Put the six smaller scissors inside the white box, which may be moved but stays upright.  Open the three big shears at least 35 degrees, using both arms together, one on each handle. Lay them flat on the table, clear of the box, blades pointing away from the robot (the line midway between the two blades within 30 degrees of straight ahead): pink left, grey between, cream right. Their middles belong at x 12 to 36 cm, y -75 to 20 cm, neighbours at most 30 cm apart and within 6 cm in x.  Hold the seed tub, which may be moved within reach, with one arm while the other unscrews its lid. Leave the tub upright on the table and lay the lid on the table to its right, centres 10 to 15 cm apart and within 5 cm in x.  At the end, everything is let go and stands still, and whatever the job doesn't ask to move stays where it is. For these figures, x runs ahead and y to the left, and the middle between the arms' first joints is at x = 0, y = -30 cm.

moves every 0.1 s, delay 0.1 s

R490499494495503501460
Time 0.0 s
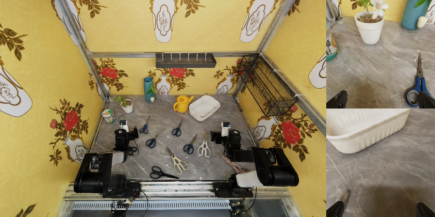C551 R596709367494554584600507502087 L443701370496538592600499505087

R480498489489506502460
R471495484484509504463
R471493483481513505483
R475499478476517505491
R477506472472519504500
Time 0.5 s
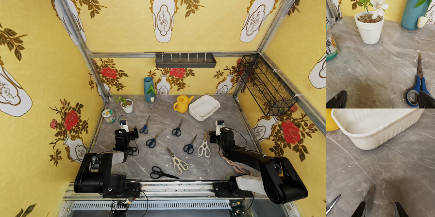C551 R583705364493563577599512500032 L443701370496538592600499505087

R480508469471520503500
R481506468472520502500
R481507468472520501500
R481506467472519501500
R480504468473519501500
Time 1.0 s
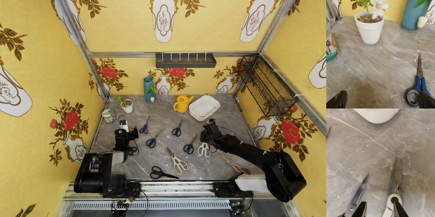C551 R569705356498584555597515481032 L443701370496538592600499505087

R479502468474519501500
R477501468474518502500
R475500466473517502500
R476499467474516502500
R478499468476514502500
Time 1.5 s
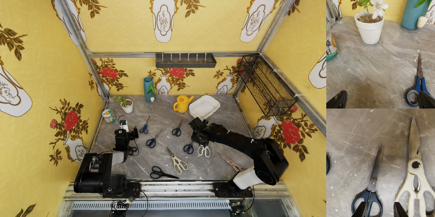C551 R556704349501596529591511461032 L443701370496538592600499505087

R483499471479512501500
R492500476484509500500
R494499480487507499500
R494499482488506499500
R492498485489505499500
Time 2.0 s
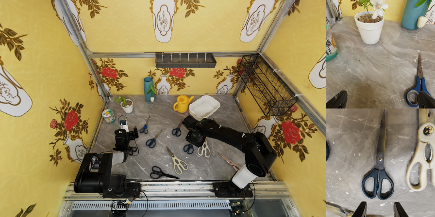C551 R549704343499599511586507449032 L443701370496538592600499505087

R493499486490504499500
R495499487491504499500
R495498487491503499500
R494498488492503499500
R495498488492503499500
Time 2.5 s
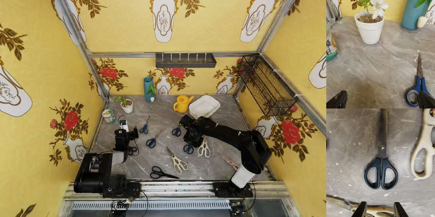C551 R545704341497600503584504445032 L443701370496538592600499505087

R498499489493502498500
R501499491495502497500
R502499493496501497500
R502500493496501497500
R502499494497501497500
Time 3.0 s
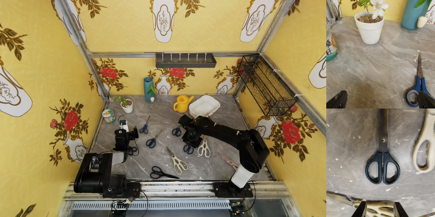C551 R543704339496600500583503444032 L443701370496538592600499505087

R502500495497500497500
R503500495497500498500
R503500497
R502500498
hold
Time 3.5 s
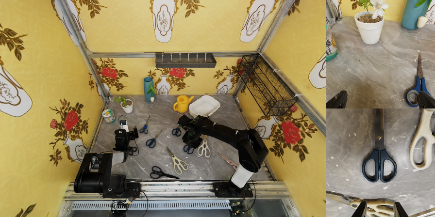C551 R544704338498600497582500443032 L443701370496538592600499505087

hold
hold
R500515503500499500500
R500527504500498500500
R499532504501497500500
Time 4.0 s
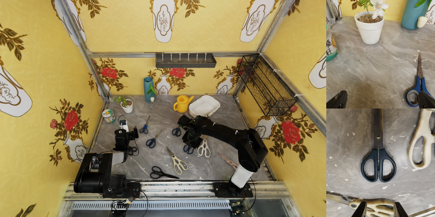C551 R544705338499600496582499443032 L443701370496538592600499505087

R500534502501497500500
R499529504502497501500
R499526505502497502500
R499520504502497501500
R500517502
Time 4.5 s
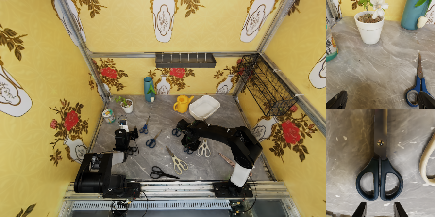C551 R543715338499600496583498445032 L443701370496538592600499505087

R501515502
R502515501
R503516500
R503515499
R503515499
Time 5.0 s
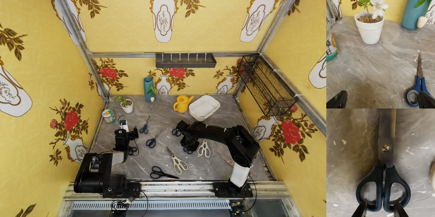C551 R543719339499600496584499445032 L443701370496538592600499505087

R503513499
R503512499
R504510499
R504508499
R504507499
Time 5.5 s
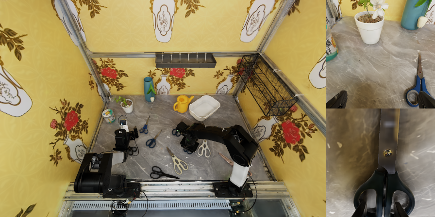C551 R542722339498600497584500445032 L443701370496538592600499505087

R504506498
R504506498
R504505498
R502503500
R502502501
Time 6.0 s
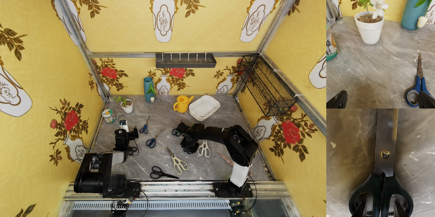C551 R543723339499600496584499446032 L443701370496538592600499505087

R502502500
R502502500
R502502500
R503502500
R502502500
R503502500
R502502500
R502502500
R503502500500501500469
R503502499500501500469
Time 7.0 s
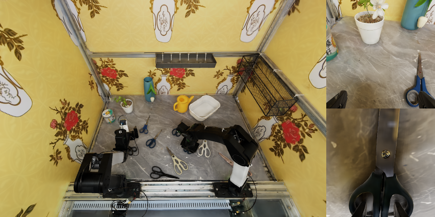C551 R543723339498600497585500447024 L443701370496538592600499505087

R503502499499501499485
R503502498499501499485
R503501499499501499485
R503502499
R503502499
R503492499
R503483499
R503467499
R501450500
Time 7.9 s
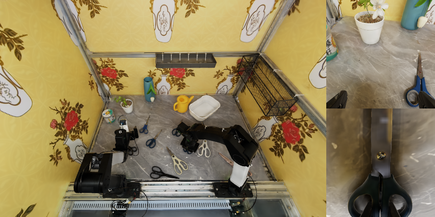C551 R544723338499600496585498447016 L443701370496538592600499505087

R497435503
R496427503503500503490
R500444499
R503465496
R505481494
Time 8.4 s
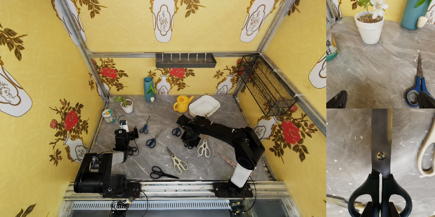C551 R542706340498600497584500446016 L443701370496538592600499505087

R502486497
R500486500
R498486501
R497486502502500502490
R497488503503500502490
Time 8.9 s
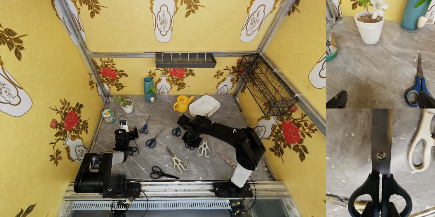C551 R544704338500600494584497446016 L443701370496538592600499505087

R498492502
R499497500
hold
hold
hold
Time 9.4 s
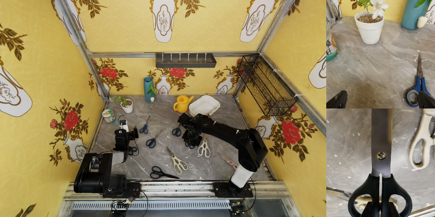C551 R543701339498600496584500446016 L443701370496538592600499505087

R506500515502503500490
R512499529503505501490
R513499533504506501490
R515501538504506500490
R515505539503505500490
R516507543503506500490
R512507532502504500490
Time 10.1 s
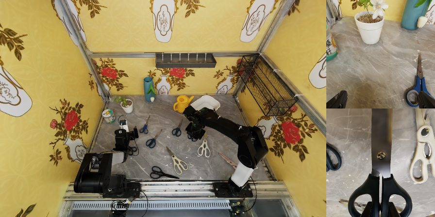C551 R550698352496600502578505438016 L443701370496538592600499505087

R511507532503504500490
R511506535504504500490
R514506543504506500490
R513507535503504500490
R513507535503504500490
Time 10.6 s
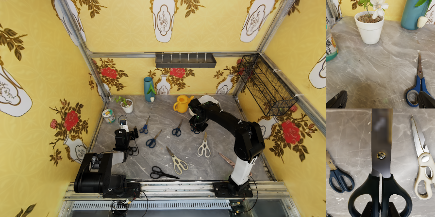C551 R556697365495600506572508431016 L443701370496538592600499505087

R513507536503504500490
R514506543504506500490
R513508533503505500490
R514509532503505500490
R514508535503505500490
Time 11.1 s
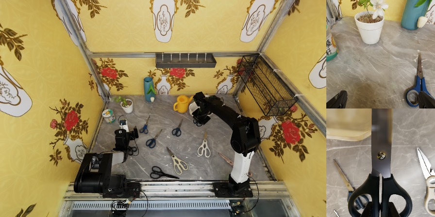C551 R562696378494599512566513426016 L443701370496538592600499505087

R515507544504506500490
R513509534502505500490
R514510531501505500490
R514510533501505500490
R515509538503506500490
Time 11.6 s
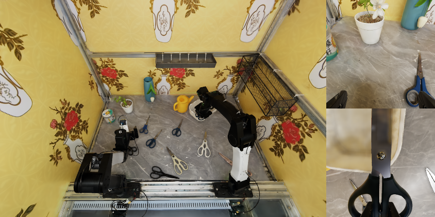C551 R567695391493598518559518421016 L443701370496538592600499505087

R515511531502505500490
R513512524500505500490
R510512522500504500490
R508511522500504500490
R508513519500504500490
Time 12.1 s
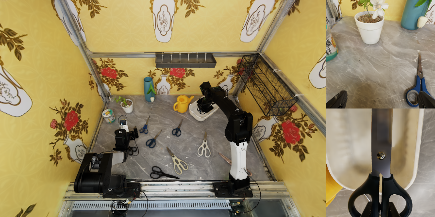C551 R571694402493597523554523419016 L443701370496538592600499505087

R508514515499503500490
R507514513499503500490
R506514512499503500490
R505513512499503500490
R505514512499503500490
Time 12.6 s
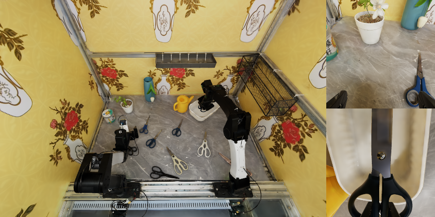C551 R574694407494597525552524418016 L443701370496538592600499505087

R506514512499503500490
R505515509
R504515507
R503515505
R502514505
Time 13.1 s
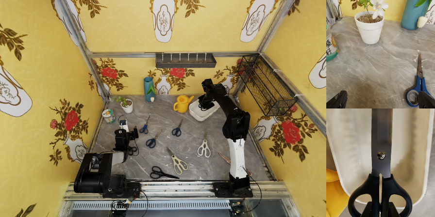C551 R575693409494597525550525417016 L443701370496538592600499505087

R502515505
R502514505
R502513504
R501508504
R500502504
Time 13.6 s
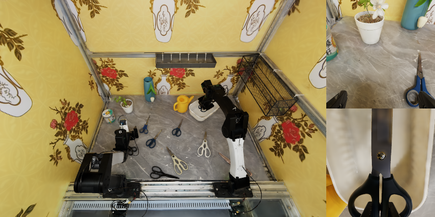C551 R575697409495597523549522416016 L443701370496538592600499505087

R499499503
R500499502
hold
hold
hold
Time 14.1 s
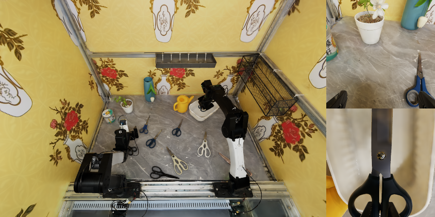C551 R575697411494597524549524416016 L443701370496538592600499505087

hold
R501503501500493498490
R503506503500487496490
R504513505500480494490
R505521507499475493490
R504532506498479494490
R502538503496485495490
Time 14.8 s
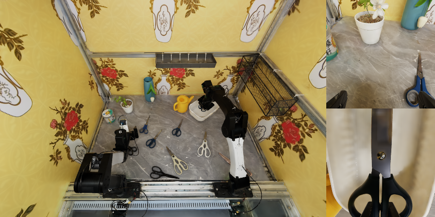C551 R576700412495597524562522425016 L443701370496538592600499505087

R500538501496490497490
R499532500497493498490
R499527499497495499490
R499522499498497499490
R499520500498497499490
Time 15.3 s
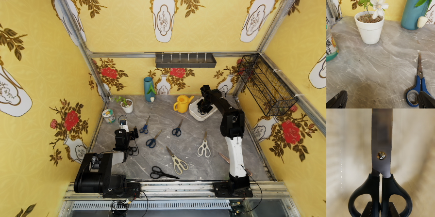C551 R577711413496598520570517430016 L443701370496538592600499505087

R499519498497498499490
R499516497497498499490
R500515497497498500490
R500514497498498500490
R499515497498498500490
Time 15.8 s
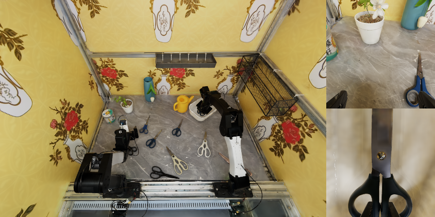C551 R577715413496598519570517431016 L443701370496538592600499505087

R499516496497498500490
R499514496497498500490
R500512496497498500490
R500510496497498500490
R499509496497498500490
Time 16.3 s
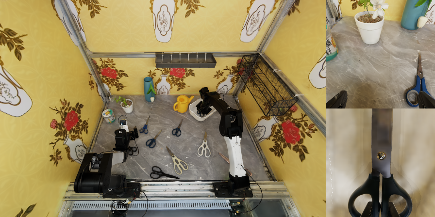C551 R577717413496598519570516431016 L443701370496538592600499505087

R499508496498498500490
R499507496
R499506496
R499505496
R499504497
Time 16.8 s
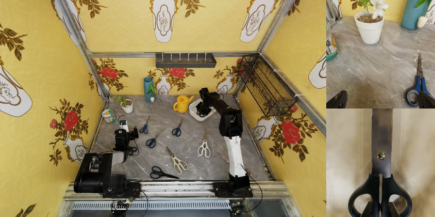C551 R577719413496598518571515431016 L443701370496538592600499505087

R499503498
R499502498
hold
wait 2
R499499500500500500516
R499499500500500500516
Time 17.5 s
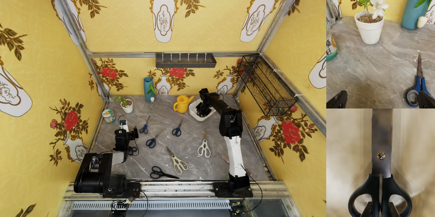C551 R577719412496598517571515432016 L443701370496538592600499505087

R500499500500500500514
hold
hold
hold
R500489498
R500478496
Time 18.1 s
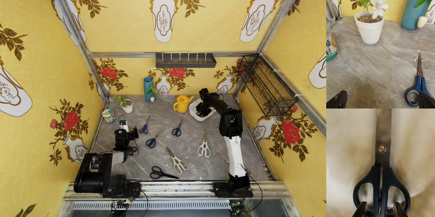C551 R577719412496598517571515432031 L443701370496538592600499505087

R500457491
R500435489
R488428480501498500500
R476428471500496500500
R467447464498494499500
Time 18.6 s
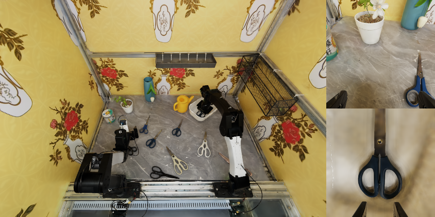C551 R576709409496599514572512432031 L443701370496538592600499505087

R459467463497493499500
R460484464496494499500
R477492473496497499500
R480492476497498499500
R476489476499498499500
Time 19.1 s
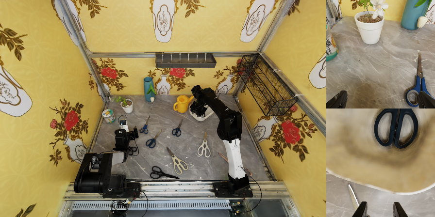C551 R561703398496600509579508440031 L443701370496538592600499505087

R470489472498497499500
R474485478
R472485479500497500500
R474486476499497499500
R471488472498496499500
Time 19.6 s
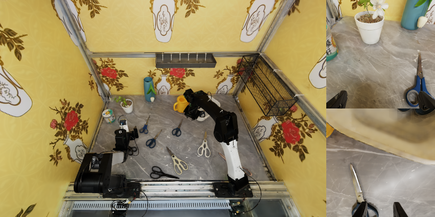C551 R550705390497600505583505445031 L443701370496538592600499505087

R480487477
R476488475498497499500
R475489474498497499500
R472490472497497499500
R478491476498498499500
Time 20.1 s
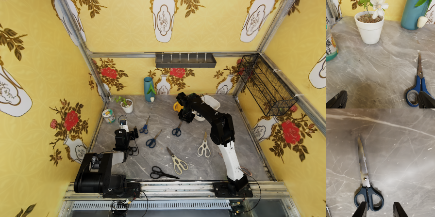C551 R539706383498600501587503450031 L443701370496538592600499505087

R480492479498498500500
R484492483498499500500
R486493484
R488493486498500499500
R487494487
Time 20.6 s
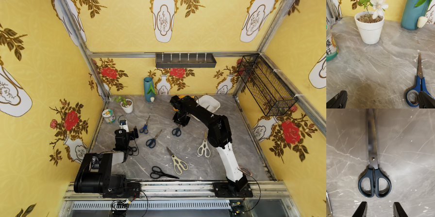C551 R531705376498600499589501455031 L443701370496538592600499505087

R488495489498499499500
R491498490
R493500490497500499500
R494501490497500498500
R493500490497500498500
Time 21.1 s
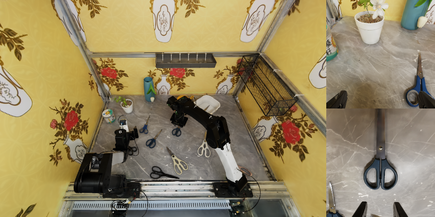C551 R527704374498600499590501457031 L443701370496538592600499505087

R495500491
R497500492
R500499494
R500499495
R500499495
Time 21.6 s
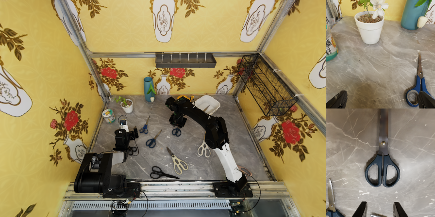C551 R525705372498600498591501458031 L443701370496538592600499505087

R500499495
R500499496
R500500497
hold
hold
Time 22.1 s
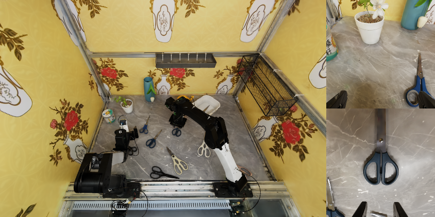C551 R525704371499600496590499457031 L443701370496538592600499505087

hold
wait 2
R500515500500498501500
R500527500
R500531500500497500500
R498526503502497502500
